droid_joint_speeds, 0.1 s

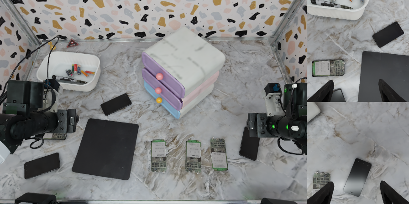R joints -5 64 44 -43 1 -6, 263 -327 124, 46 -5 -89, 1 -100 6, 72. L joints -4 62 45 -44 0 -4, 262 290 136, 49 -2 -87, -1 -100 2, 73. Camera 7 -5 697, 50 3 -87, 3 -100 -2

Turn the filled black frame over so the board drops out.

[-0.12, 0.07, 0.39, -0.18, -0.05, -0.06, 0.20, -0.09, 0.20, 0.45, -0.22, -0.01, -0.05, 0.19]
